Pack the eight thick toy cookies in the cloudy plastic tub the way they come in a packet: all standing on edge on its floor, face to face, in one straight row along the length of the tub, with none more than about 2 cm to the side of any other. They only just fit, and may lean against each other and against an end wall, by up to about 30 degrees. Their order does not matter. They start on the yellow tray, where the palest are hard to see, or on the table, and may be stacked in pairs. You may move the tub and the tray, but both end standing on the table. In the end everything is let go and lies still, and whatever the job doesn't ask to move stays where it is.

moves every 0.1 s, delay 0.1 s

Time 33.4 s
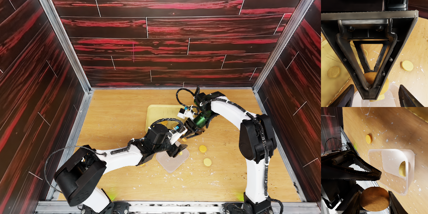C552 R522687350432562461554579530040 L523689348575551542548501412064

R500502500499500499490 L501495502
hold
R500502500500500499504
L499502498
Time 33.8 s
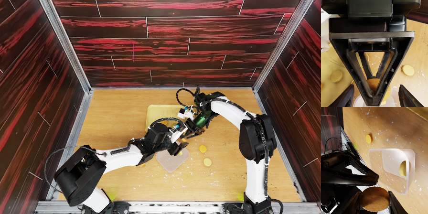C552 R522687350432562461554579530040 L523687349576548544549502413064

L499502498
R501502501500500499490 L499502498
L499502498
R500502501500500499504 L499502498
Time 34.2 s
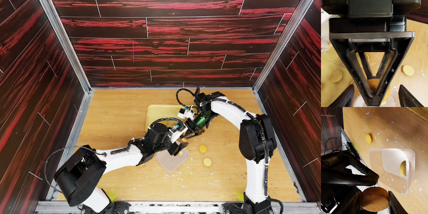C552 R522687350432562461554579530040 L523687349576548544549502413064

L499502498
L499502498
L499502498
R501501501500500500490 L499502499499501501471
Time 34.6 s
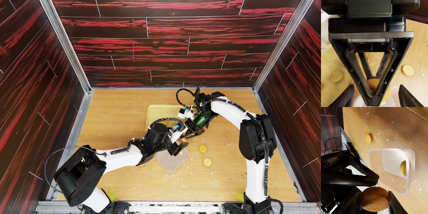C552 R522687350432562461554579530040 L524687349576548544549502413064

L499502499499501501471
R500501501500500500504 L499502499499501501484
L499502499499501501494
L499502499499501501494
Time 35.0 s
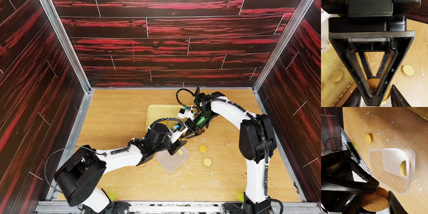C552 R522687350432562461554579529040 L523687349576548544549502413041

R500501501500500500490 L499502498499501501494
L500502498499501501504
R500501501500500500504 L500502498
R500501501500500500518 L500501498
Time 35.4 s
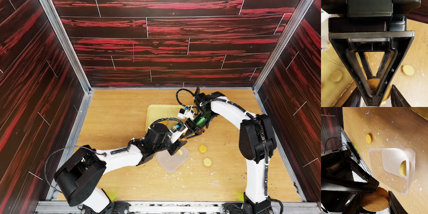C552 R522687349432562461554579529040 L523687349576548543549502413041

R500500501500500500518
R500500501501500500512
L501494503503499498500
L502492505503499498500
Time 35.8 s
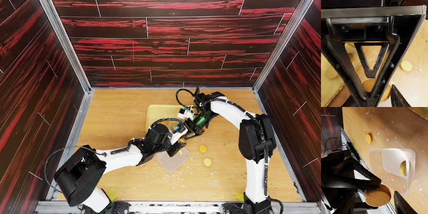C552 R522687350432562460554579529057 L523689348575552541547500412041

L502492505504499498500
R504496502 L502492505504499498500
R508493505 L502493504503499498500
R515488509 L495499501500498501500
R522485511501500498500 L489506496497497505500
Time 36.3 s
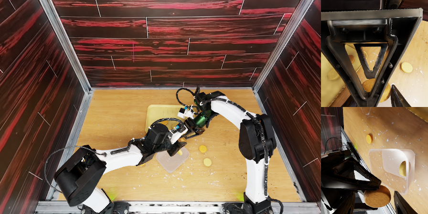C552 R522686351432562461554579530057 L523688348576550542548501412041

R531489513503501495500 L487510493491496513500
R536492513506501491500 L486516490485494521500
R540497514509501488500 L487521490479493527500
R541499516512501486500 L487527487476492531500
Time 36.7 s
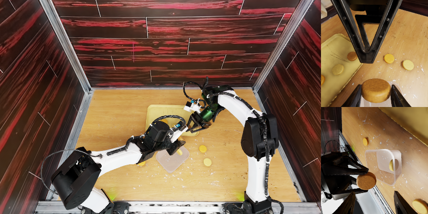C552 R531682357433567467558575533057 L522685348570557542550502414041

R541498517514501486500 L484541486472490535500
R541496517515502486500 L480555483469489539500
R537492517516501487500 L477558482468489540500
R534489517517501488500 L476553481470489539500
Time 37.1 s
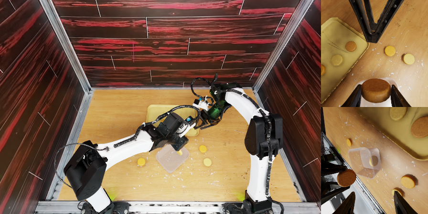C552 R543685362442578475568563537057 L524687349551579534555500417041

R527488514516500491500 L476544481474490534500
R522489513514500492500 L476538480477491530500
R514490508510500495500 L475530480482493523500
R509491505507500497500 L477524483487495517500
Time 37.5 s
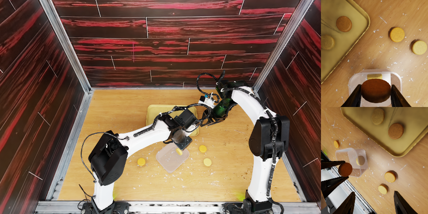C552 R550685366450585484574552543057 L524695348527594521561500421041

R505490503506500499500 L480519484491497513500
R504489502506500499500 L484517488493497510500
R503489501505500499500 L488515490494498509500
R503489501505500500500 L489515491494498508500
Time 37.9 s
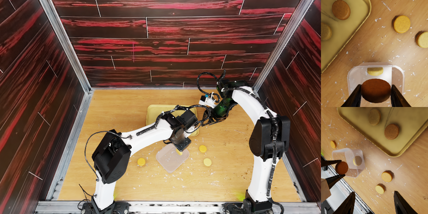C552 R551685367451586485575550544057 L521697346521596517562500422041

R502490500504500500500 L491513492495498507500
R502494500 L493510494496499505500
L496505496498499503500
R500502500 L498501499
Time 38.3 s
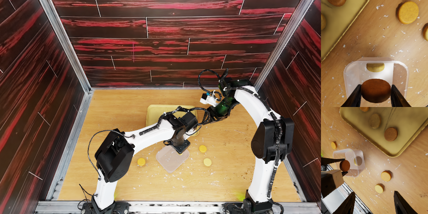C552 R552682367451587489575548546057 L519700344514598513564501423041

R500503500
R500503500
R500503500
R500503500
R500503500
R500502500
R500502500
R500502500
R500502500 L500512499
R500502500 L499525498
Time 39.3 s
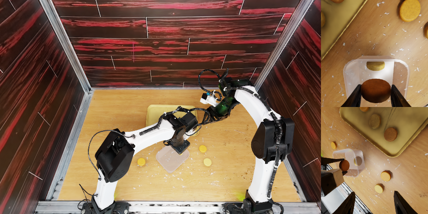C552 R552682367451587489575547546057 L518700344513598512564501423041

R500502500 L498534498500499499500
R500502500 L497538497
R500502500 L501532501
L504525503
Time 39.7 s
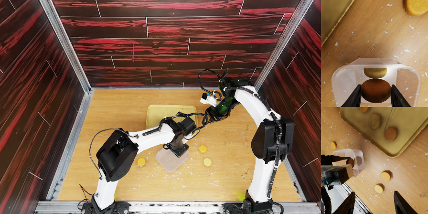C552 R552682367451587489575547546057 L518709343513598512564501423041

L504519504
L502516502
L499512500
L497509498
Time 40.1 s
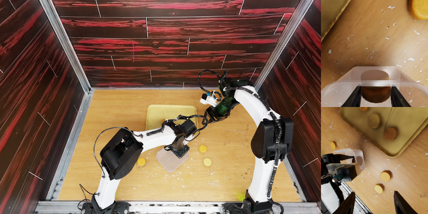C552 R552682367452587489575548546057 L520713345515598513564501423041

L496507497
L495507497
L495507497
L495507497
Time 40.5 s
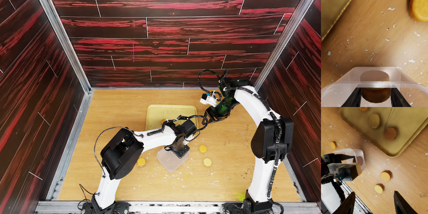C552 R552682367452587489575548546057 L520714345515598513564501423041

L496505497
L498502499
hold
hold
